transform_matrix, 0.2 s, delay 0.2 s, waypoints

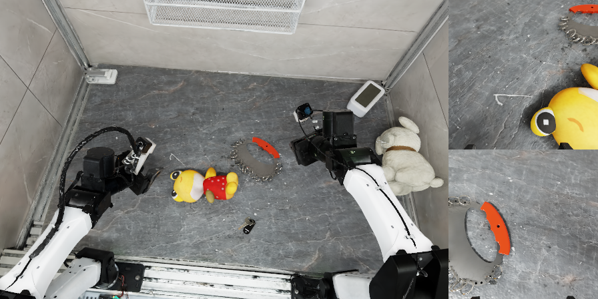R 378 -208 178, 58 25 -77, 49 -87 8, 59. L 288 210 140, 66 -46 -59, -59 -81 -3, 60. Camera -47 -12 924, 46 2 -89, 8 -100 1
right matrix: 0.649 0.487 0.585 0.378 0.423 -0.869 0.254 -0.208 0.632 0.083 -0.770 0.178; gripper: 0.059
left matrix: 0.465 -0.590 0.660 0.288 -0.369 -0.807 -0.462 0.210 0.805 -0.028 -0.593 0.140; gripper: 0.060

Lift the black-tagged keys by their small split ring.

right matrix: 0.624 0.698 0.352 0.370 0.606 -0.716 0.346 -0.171 0.494 -0.002 -0.870 0.176; gripper: 0.051
left matrix: 0.305 -0.852 0.425 0.253 -0.537 -0.522 -0.663 0.147 0.787 -0.026 -0.617 0.140; gripper: 0.047
